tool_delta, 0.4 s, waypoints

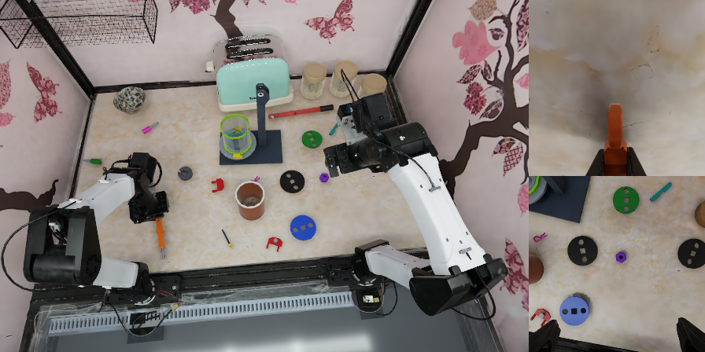R 196 662 386, -11 91 41, 96 -1 28, 96. L -333 889 318, -1 100 -1, 96 1 27, 14. Camera 915, -1 89 45, 100 1 0

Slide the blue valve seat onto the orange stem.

R465472535498497503500 L493504461498497498486
